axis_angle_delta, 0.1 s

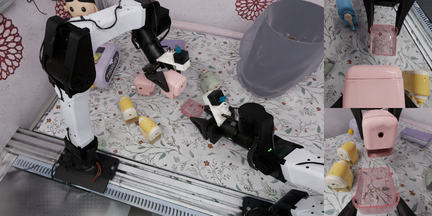R 203 -18 139, 45 80 -39, 86 -50 -3, 53. L 273 92 176, -31 -59 -75, -91 41 5, 55. Camera -134 -5 695, 50 16 -85, 28 -96 -2

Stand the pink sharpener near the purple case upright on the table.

right position: 0.6 0.3 1.2; rotation: 0.70 -0.58 -0.42 2.7; gripper: 3.3
left position: -0.7 -0.1 1.2; rotation: -0.42 -0.67 -0.61 2.3; gripper: 3.0
